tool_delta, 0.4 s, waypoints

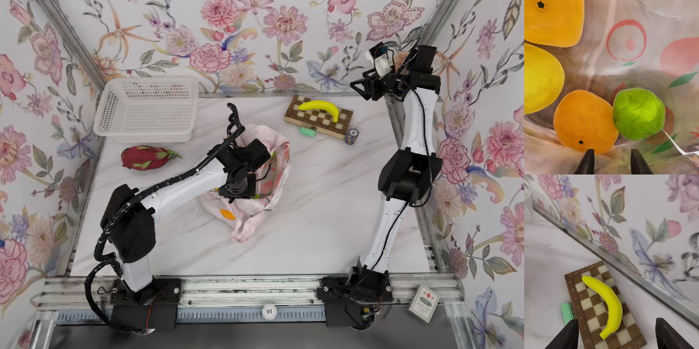R 303 688 685, -59 49 63, 74 2 68, 59. L -74 817 358, -1 99 15, 100 1 -3, 30. Camera 931, -1 89 46, 100 1 0

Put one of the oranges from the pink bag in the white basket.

R500500500500500500501 L538490529499516503545
